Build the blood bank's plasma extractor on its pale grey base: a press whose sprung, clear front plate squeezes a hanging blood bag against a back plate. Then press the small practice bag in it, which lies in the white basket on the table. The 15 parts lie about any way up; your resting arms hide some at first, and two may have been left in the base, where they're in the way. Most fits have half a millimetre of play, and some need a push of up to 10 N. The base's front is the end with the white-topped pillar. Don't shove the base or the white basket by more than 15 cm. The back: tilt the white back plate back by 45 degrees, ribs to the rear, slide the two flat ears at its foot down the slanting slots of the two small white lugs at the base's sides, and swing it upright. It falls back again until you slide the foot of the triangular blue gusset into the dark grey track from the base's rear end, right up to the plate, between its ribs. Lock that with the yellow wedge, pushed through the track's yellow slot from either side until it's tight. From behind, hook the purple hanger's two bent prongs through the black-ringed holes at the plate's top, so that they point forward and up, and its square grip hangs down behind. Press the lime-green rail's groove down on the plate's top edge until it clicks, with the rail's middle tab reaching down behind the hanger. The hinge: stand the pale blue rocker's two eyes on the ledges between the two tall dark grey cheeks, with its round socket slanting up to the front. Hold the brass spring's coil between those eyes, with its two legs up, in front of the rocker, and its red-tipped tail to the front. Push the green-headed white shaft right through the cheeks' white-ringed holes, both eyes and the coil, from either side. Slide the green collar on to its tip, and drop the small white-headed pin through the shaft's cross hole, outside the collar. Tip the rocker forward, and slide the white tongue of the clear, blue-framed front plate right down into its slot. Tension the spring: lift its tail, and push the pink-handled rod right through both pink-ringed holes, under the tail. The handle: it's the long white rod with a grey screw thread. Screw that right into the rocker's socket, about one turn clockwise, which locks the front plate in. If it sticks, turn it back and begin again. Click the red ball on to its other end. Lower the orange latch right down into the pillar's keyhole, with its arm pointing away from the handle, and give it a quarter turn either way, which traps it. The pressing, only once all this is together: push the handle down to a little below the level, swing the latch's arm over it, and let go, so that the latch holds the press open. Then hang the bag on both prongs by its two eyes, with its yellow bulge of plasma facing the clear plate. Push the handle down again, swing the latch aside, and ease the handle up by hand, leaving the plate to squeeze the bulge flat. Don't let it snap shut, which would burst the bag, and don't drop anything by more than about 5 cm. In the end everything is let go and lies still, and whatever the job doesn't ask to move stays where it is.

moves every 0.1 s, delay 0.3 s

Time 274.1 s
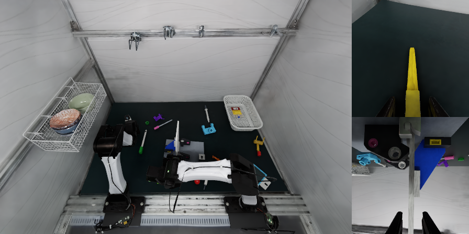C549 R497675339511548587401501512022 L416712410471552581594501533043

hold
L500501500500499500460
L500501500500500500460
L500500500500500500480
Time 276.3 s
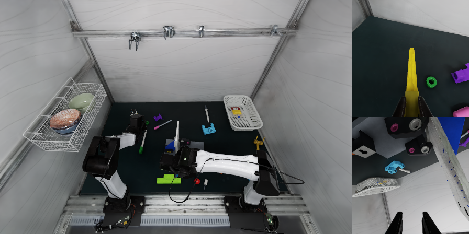C549 R517664340519561576418468547022 L436690401481554582597496526016

R539507493488532533500 L535502427491499499490
R534508492489532533500 L528508423492499501490
R530509492490532534500 L524511423494499503490
R526509491491532534500 L519515422496501504490
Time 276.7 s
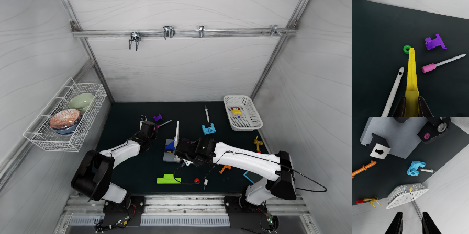C549 R533663341522573564448453571022 L455687381489561578598494519016

R522508491492532535500 L516516424499502505490
R516507492493532535500 L515519428504504506490
R513506493493531536500 L516521433509505506490
R509505494494531536500 L514524446512506504490
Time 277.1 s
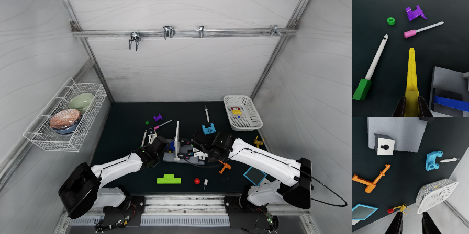C549 R544664340520582554483449584022 L468689361495565576599495511016

R507504495495531537500 L513525458515505502490
R503502497496531538500 L509523476514503499490
R502501498496531538500 L509518489514502496490
R499498501497530539500 L505509502511500494490
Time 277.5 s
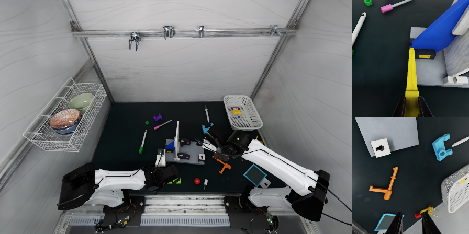C549 R552665339511588546526453584022 L479696336505563577600500493016

R497497502498529539500 L503503508509499495490
R495494505499528539500 L500498507506499496490
R494491507500528540500 L497497505505499499490
R493487510501528540500 L493497503504499501490
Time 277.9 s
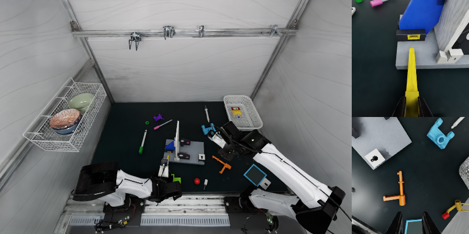C549 R558666339499590543565467569022 L483706329510556582599502487016

R493485512502527541500 L491498502504499503490
R494481515504526541500 L489499502503498504490
R495479517505525542500 L488500502503498504490
R496475519506523542500 L490500502503499504490
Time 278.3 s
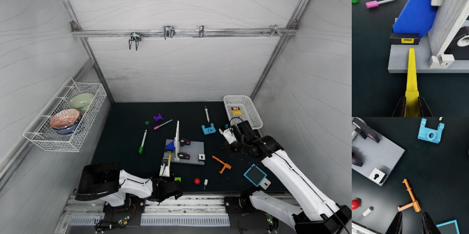C549 R562665341484587547592495540022 L486706330514553583599495486016

R497472520507521542500 L492500501502499503490
R497471520508517538500 L496499501
R496471519508514534500 L499498500
R494473516508509527500 L500499500
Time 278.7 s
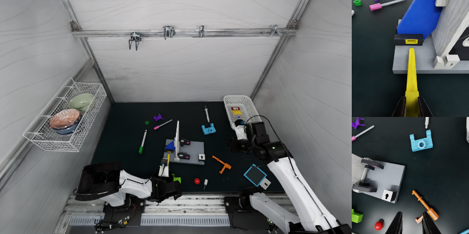C549 R565662344474579556597522513022 L484706331512552585599498487016

R494476513508506523500
R492481508508502516500
R492486505507499511500
R491487504506498508500
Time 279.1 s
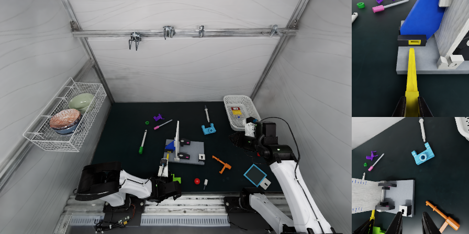C549 R568656350466567566586551493022 L483706331511551585599500488016

R492489503506497507500
R493490503506497506500
R493490503506497505500
R494491503505498504500
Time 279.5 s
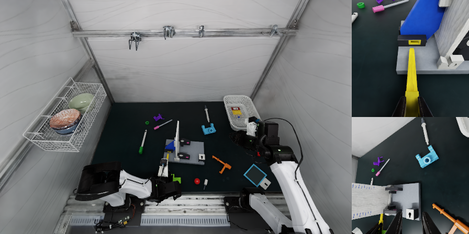C549 R568655351463563568582557491022 L483706331511551585599500488016

R496493502504499503500
R498496501
hold
hold
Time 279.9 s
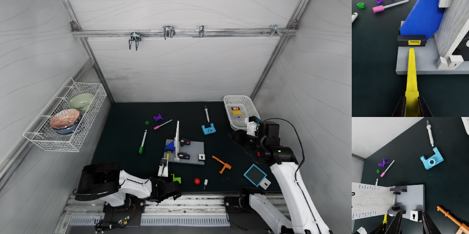C549 R567653352460559570580560495022 L483706331511551585599500488016

hold
hold
hold
hold
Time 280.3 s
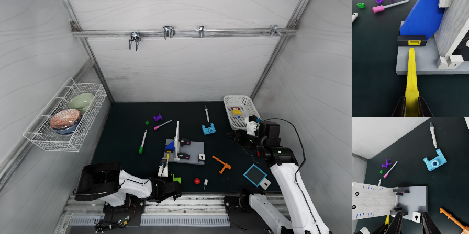C549 R566652352459557571579562497022 L483706331511551585599500488016

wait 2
L503499501
L505498503500499498490
L507497504
L506498506
L505500506
L503501505
L503502502
L503503500
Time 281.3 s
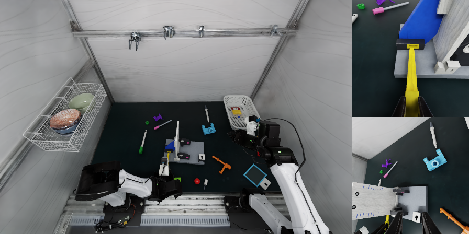C549 R566652352459557571579562497022 L484704332511550586599497489016

L503503500
L503503500
L502503500
L502503500
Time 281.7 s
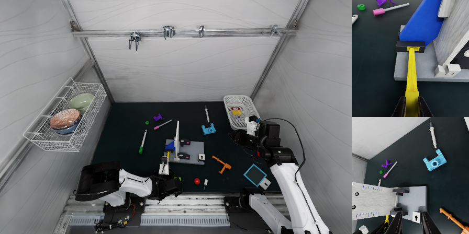C549 R566652352459557571579562496022 L484704333510550586599497490016

L501502500
hold
hold
hold
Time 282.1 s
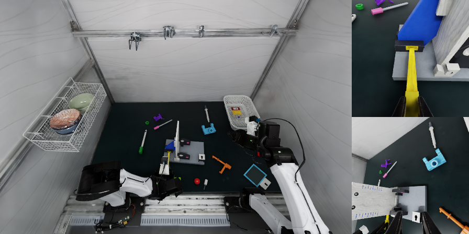C549 R566652352459557571579561496022 L485705333511551586599498489016

L500500500499499499490
hold
L500500501
L499501502
L499501503
L499501504
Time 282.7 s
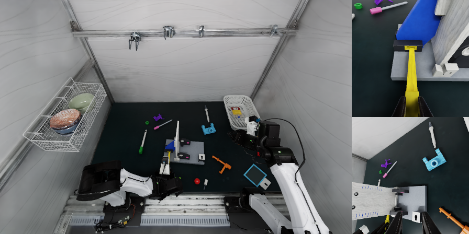C549 R566652352459557571579561496022 L485704333511551585599497489016

L501500505
L502500506
L502500506
L502500506
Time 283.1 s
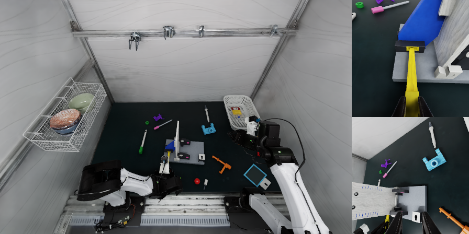C549 R566652352459557571579561496022 L485705334510552585599497490016

L502500503
L502500501
hold
hold
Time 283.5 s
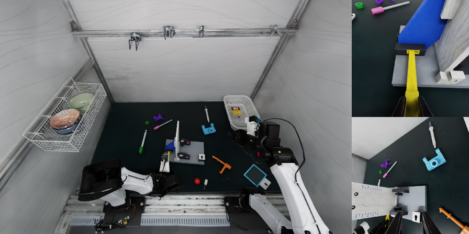C549 R566652352459557571579561496022 L485705336510552585599497490016

hold
hold
hold
L500500503
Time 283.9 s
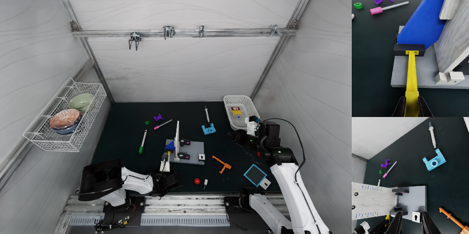C549 R566652352459557571579561496022 L485705336510552585599497490016

L500500506
L499500506
L499500507
L499500507
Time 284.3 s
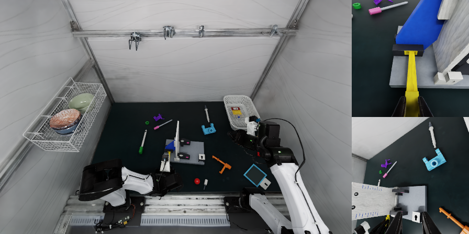C549 R566652352459557571579561496022 L485705336511552585599497489016

L499500506
L499500507
L500500507
L500500506
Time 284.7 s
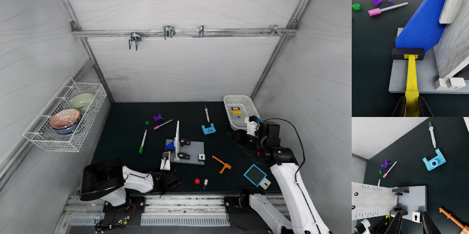C549 R566652352459557571579561496022 L486705339511552585599497489016

L501500506
L501500507
L501500506
L501500507
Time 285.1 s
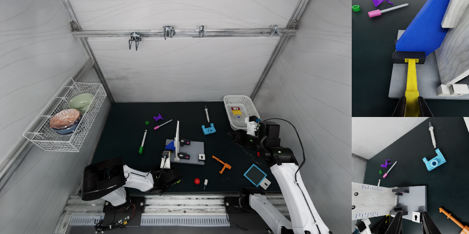C549 R566652352459557571579561496022 L486705341510552585599497489016

L501500507
L501500506
L502500506
L502500507
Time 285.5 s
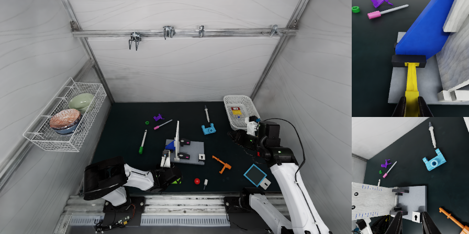C549 R566652352459557571579561496022 L486705342510552585599497490016

L502500506
L502500507
L502500508
L502500507
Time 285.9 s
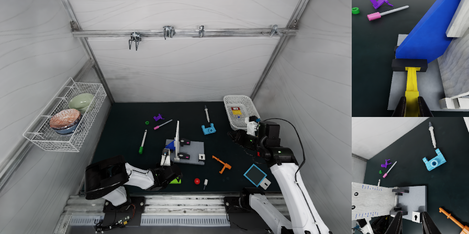C549 R566652352459557571579561496022 L486705345510551585599497490016

L502500505
L502500503
L502500502
L502500502
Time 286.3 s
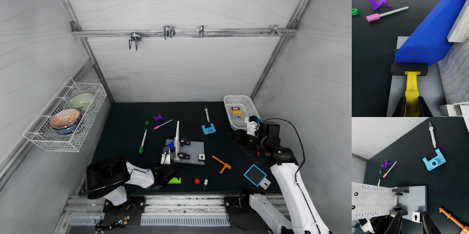C549 R566652352459557571579561496022 L486705346511551585599497489016

L502500502
L502500501
hold
hold
hold
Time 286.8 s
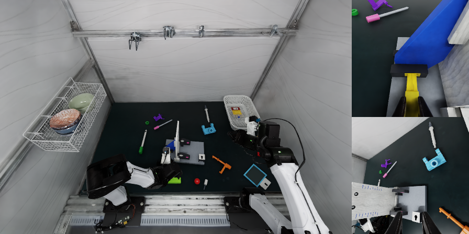C549 R566652352459557571579561496022 L486705347510551585599497489016

hold
L501500501499501499490
L501499503498501499490
L502499504
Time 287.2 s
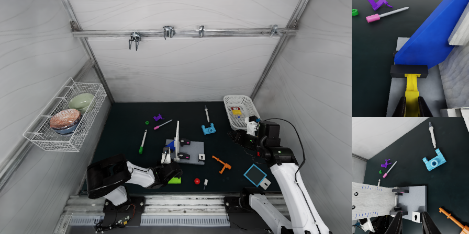C549 R566652352459557571579561496022 L486705347510551585599498490016

L502499504497501500490
L502499505497501500490
L501499506
L502499507497501499490
L502499507497501499490
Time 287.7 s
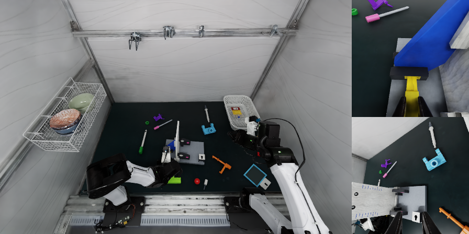C549 R566652352459557571579561496022 L486705348510552585599497490016

L502498508497501498490
L502498508497501498490
L502498506498501498490
L503498504
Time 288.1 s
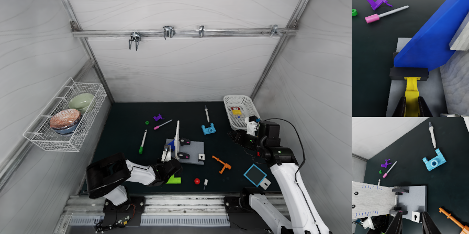C549 R566652352459557571579561496022 L486705349509554584599500490016

L503498503
L503498503
L503498503
L503498503
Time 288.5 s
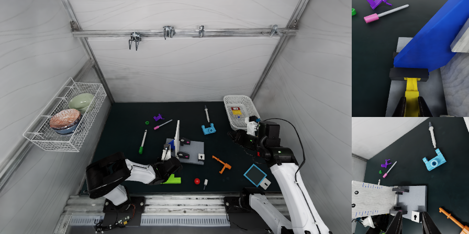C549 R566652352459557571579561496022 L486705350509555583599500489016

L503498503
L503498503
L501499501500500499518
L501500499500500500518
L501500499500500500515
hold
L498500499
L498500499
L497493489
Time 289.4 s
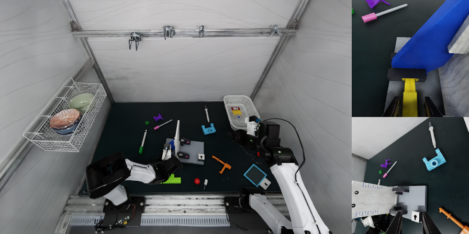C549 R566652352459557571579561496022 L487705350510556582599499489033

L496487479
L495479471
L492474469
L489483481501496501500
L487491491501495502500
L487498498501496503500
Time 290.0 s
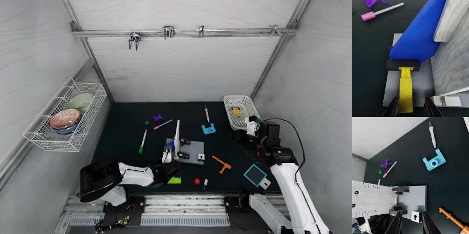C549 R566652352459557571579561496022 L488701344513557582599498486033

L490498500502497502500
L493496501502497501500
L494495501503497500500
L496496501
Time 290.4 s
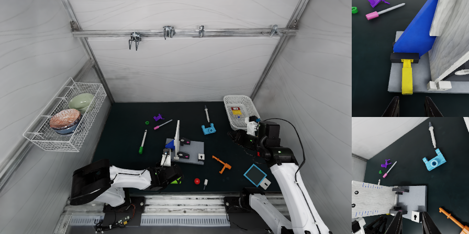C549 R566652352459557571579561496022 L487699340512557581599499487033

L498496501
L498498501
hold
hold
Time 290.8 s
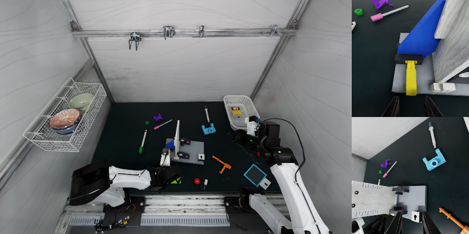C549 R566652352459557571579561496022 L485698340509556582599499489033

hold
L500502499
L500502499
L499502500
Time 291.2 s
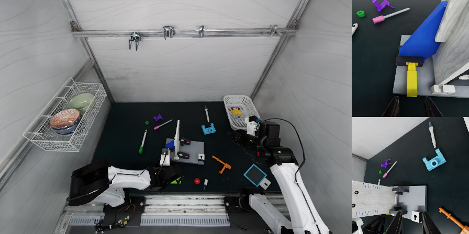C549 R566652352459557571579561496022 L485697340509555583599499490033

L499502500
L499502500
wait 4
L501506498499501500495
L501510496499501500495
L501513496499501501494
L501514496499500500494
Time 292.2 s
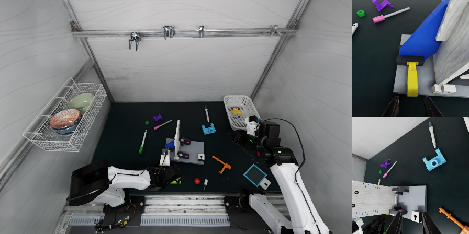C549 R566652352459557571579561496022 L485698340509555583599499490032

L502512496500500500494
L502510497500500499494
L502509497500499499494
L501509498500499499494
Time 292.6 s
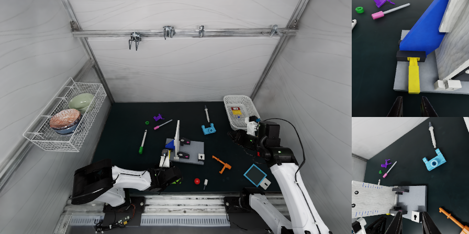C549 R566652352459557571579561496022 L484701339509556583599500489023

L501506498501499499494
L500504499501499500494
L500501500501499500495
L499501501501499500495
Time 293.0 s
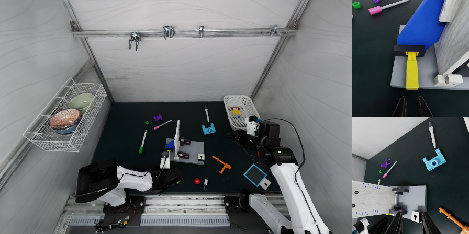C549 R566652352459557571579561496022 L485704338509556582599499489014

L499501501500499500495
hold
L499502500
hold
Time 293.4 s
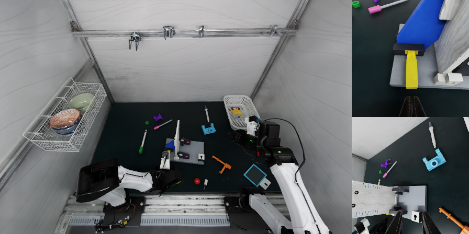C549 R566652352459557571579561496022 L485704338510556583599499489002

hold
hold
hold
L500499502
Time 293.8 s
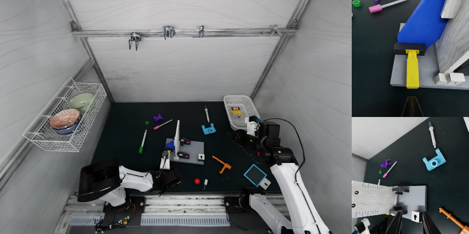C549 R566652352459557571579561496022 L485705338509556583599499490000

L501499504
L501499506
L503499507
L503499508
L504500507
L506499507
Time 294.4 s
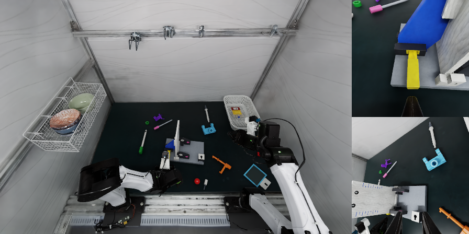C549 R566652352459557571579561496022 L484705339509555583600499490000

L506500507
L507499507
L508499508
L508499506499503499500
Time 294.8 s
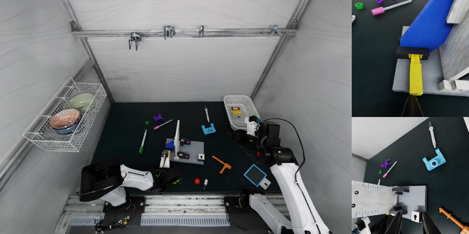C549 R566652352459557571579561496022 L484705341507555583600500491000

L508499504499502498500
L507499503
L507499503499502498500
L507499503499502498500
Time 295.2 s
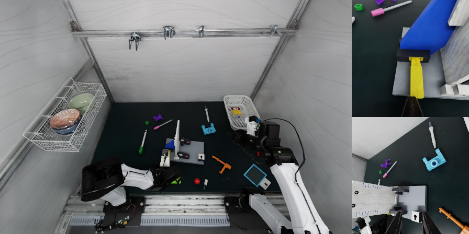C549 R566652352459557571579561496022 L484705342507555583600501491000

L507499503499502498500
L507499503499502497500
L507499503499501497500
L507499504499501497500
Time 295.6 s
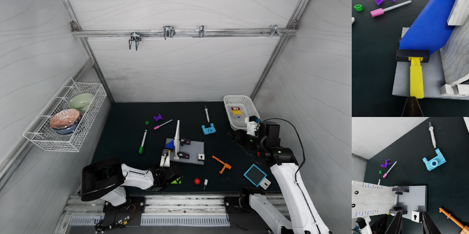C549 R566652352459557571579561496022 L484705342507555583600502490000

L507499505499501497500
L508499506499501497500
L508499507499501497500
L508499507499501496500
L508499506499501496500
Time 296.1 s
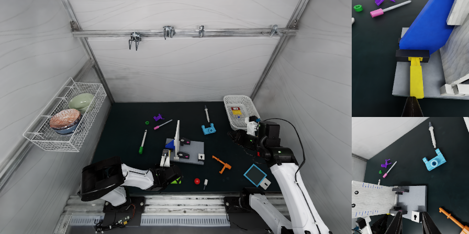C549 R566652352459557571579561496022 L484705342507555583599502490000

L507499505499501496500
L507499504499501496500
L508499504499501496500
L508499504499501496500
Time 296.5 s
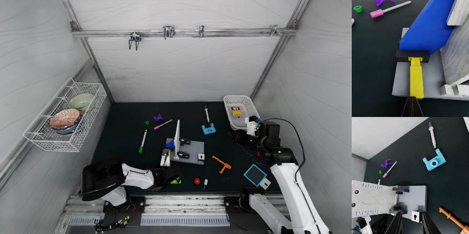C549 R566652352459557571579561496022 L484705343507555583599502490000

L507499504499501496500
L507499504499501496500
L505495498499501497500
L504492493
L503490489499500498500
L501490490
L502486487500500498500
L500483485500500497500
L500484488
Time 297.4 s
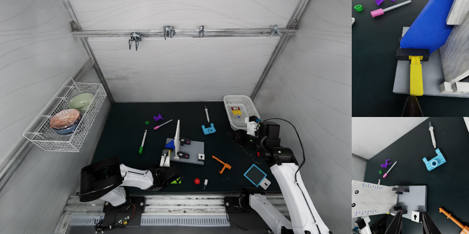C549 R566652352459557571579561496022 L484704342507555583599502490000

L499488494
L497494498
L499496499
L500495499
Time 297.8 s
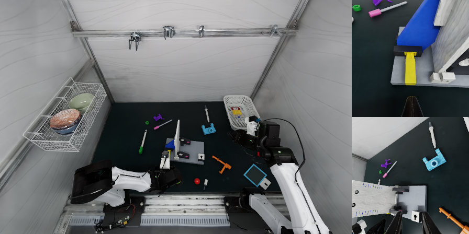C549 R566652352459557571579561496022 L485701337511556582599499488000

L501494500
L501494500
L501495500
L501497500
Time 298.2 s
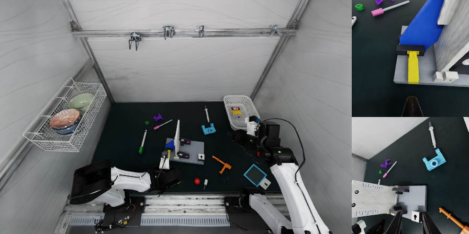C549 R566652352459557571579561496022 L484701337509556582599500489000

hold
hold
hold
R500504507501496494531
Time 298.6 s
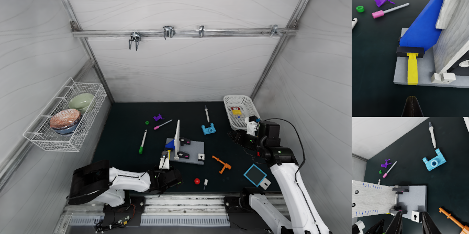C549 R566652352459557571579561496022 L484700337509555583599499489000

R500508513503493488531
R500514522505487479516
R500517530507484472500
R498517533510480468500
R499516534512478466500
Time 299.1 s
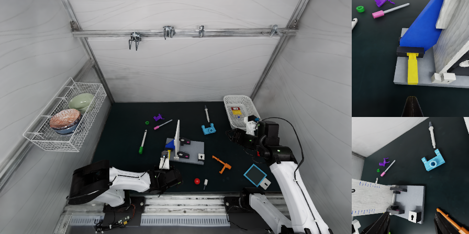C549 R567653352459559570581559498053 L484700337509555583599499489000

R499514533513477466500
R498515534513476466500
R497519534512475466500
R496521533511475466500
